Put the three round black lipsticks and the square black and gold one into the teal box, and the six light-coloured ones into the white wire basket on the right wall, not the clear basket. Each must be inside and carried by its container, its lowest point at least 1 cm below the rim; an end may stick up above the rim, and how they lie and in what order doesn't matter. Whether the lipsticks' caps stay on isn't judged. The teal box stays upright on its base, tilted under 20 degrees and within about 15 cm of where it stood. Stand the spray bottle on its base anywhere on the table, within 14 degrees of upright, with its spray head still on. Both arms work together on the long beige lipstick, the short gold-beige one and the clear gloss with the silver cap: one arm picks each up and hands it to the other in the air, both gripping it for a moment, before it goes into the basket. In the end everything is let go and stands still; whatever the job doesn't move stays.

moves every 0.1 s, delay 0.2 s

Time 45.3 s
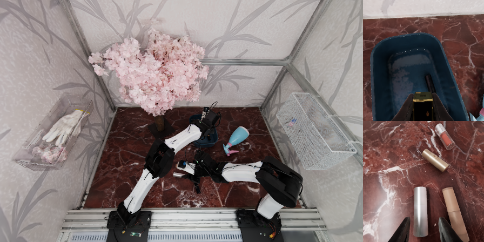C551 R499713330429568516518495598040 L534694399514572568599492488022

R502509499499499497500
R503517499499498495500
R505522498498498494500
R505521498498498494500
R504516499499498495500
R503513499499499496500
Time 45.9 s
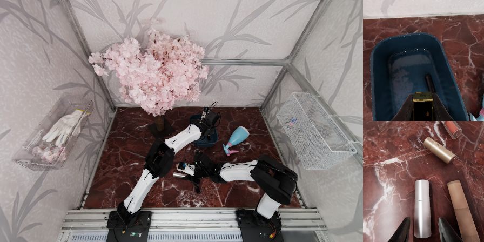C551 R500719329432573513517498598040 L534694399514572568599492488022

R502509500500499497460
R502507500500499498460
R503507500500499497479
R504507500500499497479
R502487503503500501479
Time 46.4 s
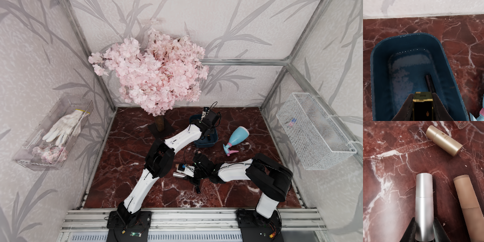C551 R500722328433573512517499599021 L534694399514572568599492488022

R499467506507500505490
R510446510512501506490
R520427515517503507490
R542425517519506502490 L500511500499500501490
R563434519519509495490 L500522500497500503490
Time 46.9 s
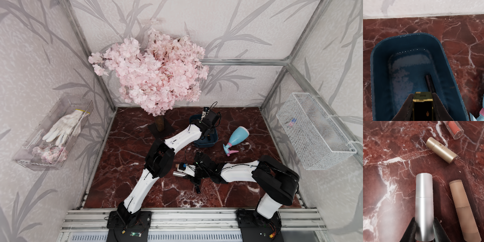C551 R501710329428568517517493598021 L534694399514572568599492488022

R578448516517510489490 L499536499495500505490
R584456513515511485490 L499549499494500506490
R586460509514510483490 L498558498492500507490
R585459508513510482490 L497559497492500507490
R583452508514509483490 L497552496493500507490
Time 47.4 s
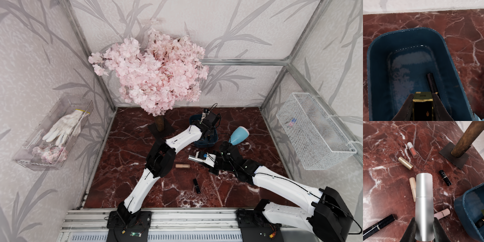C551 R527684337434562543530470590021 L534702399512575565599495488022

R581446508515508484490 L497546496494500506490
R579447505514507483490 L498537497495500505490
R575447502513506482490 L498530498496500504490
R571447501512505481490 L498523499497500503514
R569445501511505479490 L499517499498500502513
